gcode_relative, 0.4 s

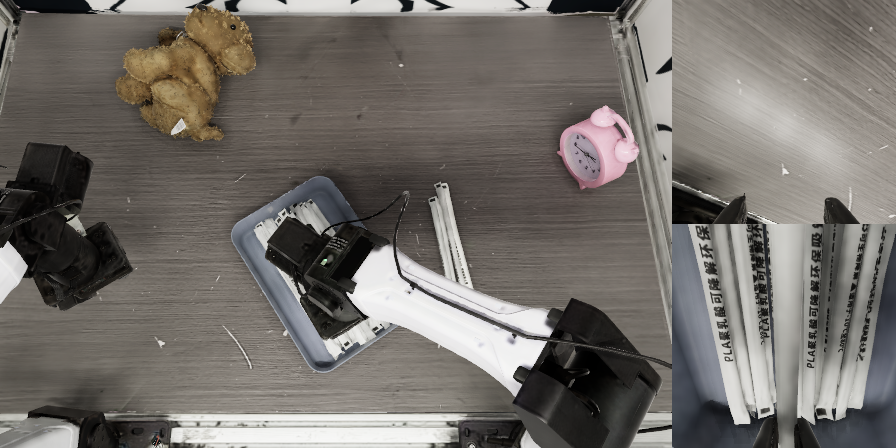R 182 -42 66, -2 -1 -100, 52 -85 0, 8. L 216 282 121, -2 0 -100, 55 -84 -1, 40. Camera 52 -29 843, 32 0 -95, 0 -100 0

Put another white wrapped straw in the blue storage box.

T1 G91 G1 X0.0 Y1.1 Z-18.6 A0.2 B-0.2 C-0.3 S26.8
T2 G91 G1 X0.0 Y0.0 Z0.0 A0.0 B0.0 C0.0 S40.2
